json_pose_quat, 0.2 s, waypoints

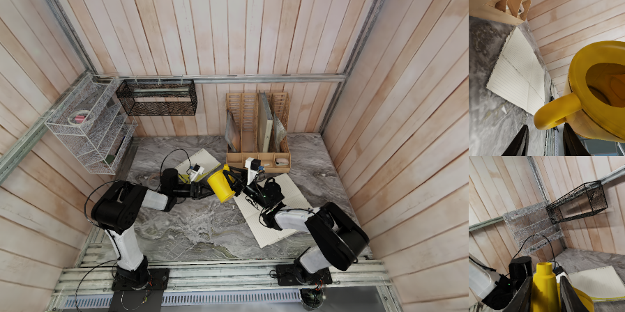R 306 -31 259, 60 76 23, 78 -50 -38, 30. L 304 40 113, 0 -100 -10, -35 -9 93, 38. Camera -133 -50 879, 64 -1 -77, -3 -100 -1
{"right": {"position": [0.306, -0.031, 0.259], "rotation": [0.478, -0.601, -0.152, -0.622], "gripper": 0.030}, "left": {"position": [0.304, 0.040, 0.113], "rotation": [0.660, 0.730, -0.131, 0.120], "gripper": 0.038}}

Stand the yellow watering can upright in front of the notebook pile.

{"right": {"position": [0.306, -0.031, 0.260], "gripper": 0.000}, "left": {"position": [0.308, 0.028, 0.104], "rotation": [0.657, 0.735, -0.120, 0.118], "gripper": 0.039}}
